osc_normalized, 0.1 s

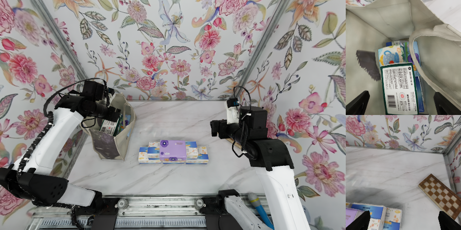R 272 -278 337, 80 9 -59, 10 -99 -1, 94. L 376 268 281, 55 9 -83, -18 -96 -22, 94. Camera -59 -61 793, 64 0 -77, 0 -100 0

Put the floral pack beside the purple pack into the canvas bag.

[0.000, 0.000, 0.000, 0.000, 0.000, 0.000, -1.00, -0.104, 0.015, 0.101, -0.056, -0.161, 0.018, -1.00]
